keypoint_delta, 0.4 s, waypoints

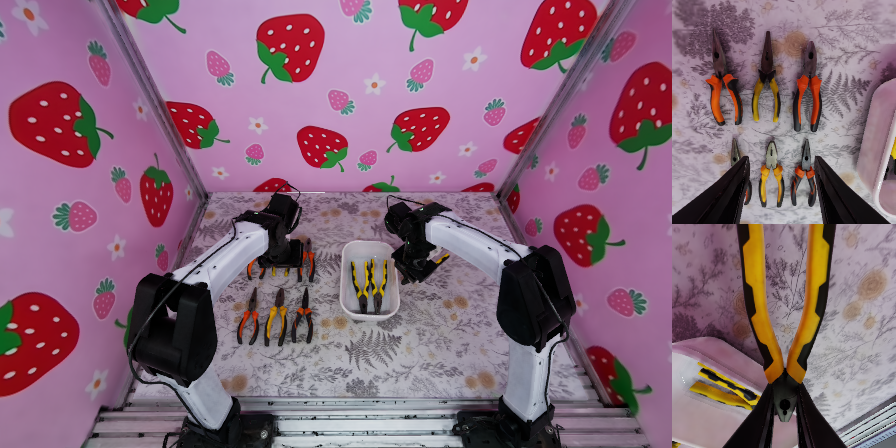R 202 711 396, 9 100 2, 62 -4 -78, 23. L -145 677 424, 0 97 26, 100 0 0, 65. Camera 797, 0 77 64, 100 1 0

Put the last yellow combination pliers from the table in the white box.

R435471461499496498483500552 L500500500504500500495500500
